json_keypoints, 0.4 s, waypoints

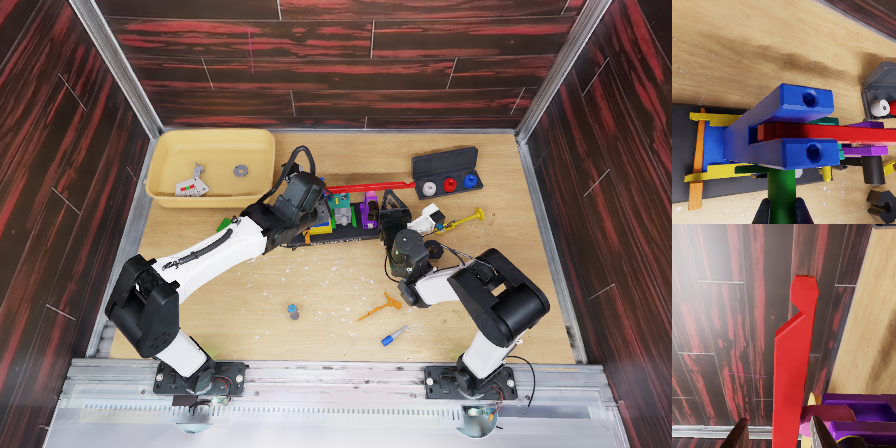R 389 -124 172, 99 13 0, 0 -3 -100, 35. L 364 43 175, 66 -27 -70, 10 -89 44, 14. Camera -137 -15 981, 49 2 -87, 2 -100 -1
{"right": {"points": [270.5, -139.3, 172.1, 389.4, -122.9, 199.2, 389.5, -124.5, 144.7]}, "left": {"points": [284.8, 75.1, 259.1, 365.5, 27.6, 182.0, 362.0, 58.1, 167.2]}}

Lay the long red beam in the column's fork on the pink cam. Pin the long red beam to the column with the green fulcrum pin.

{"right": {"points": [270.5, -139.3, 172.1, 389.4, -122.9, 199.0, 389.5, -124.5, 144.9]}, "left": {"points": [281.8, 107.0, 234.9, 363.7, 37.2, 180.9, 362.2, 50.1, 165.7]}}
